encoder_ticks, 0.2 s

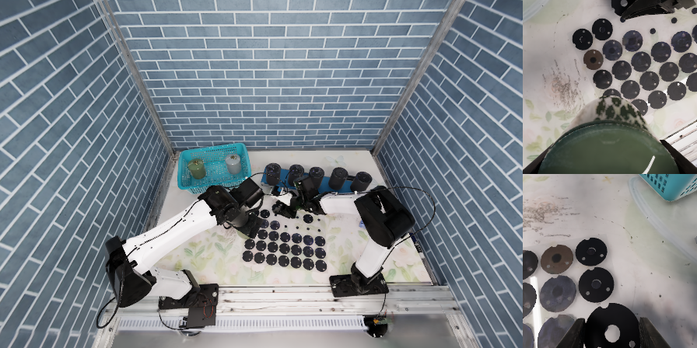R joints 28 99 47 4 -27 -30, 318 -42 61, 28 68 -67, 93 -37 2, 44. L joints -53 77 74 -69 -5 -17, 182 92 202, 25 -17 -95, -58 -81 -1, 78. Camera -154 53 883, 63 -3 -78, -6 -100 -1
2368,3172,2578,2091,1738,1706,44,1445,2920,2890,1258,1987,1859,78

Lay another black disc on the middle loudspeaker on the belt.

2346,3108,2655,1943,1719,1677,38,1445,2920,2890,1258,1987,1859,66
